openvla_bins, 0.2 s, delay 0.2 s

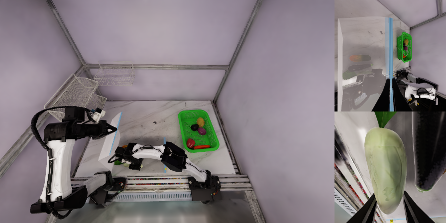R -198 366 823, -1 65 76, 13 -76 64, 49. L -282 96 635, 58 10 81, 76 -43 -49, 3. Camera 911, 2 -63 -78

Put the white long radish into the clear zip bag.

128 128 128 128 128 128 133 128 128 128 128 128 128 0
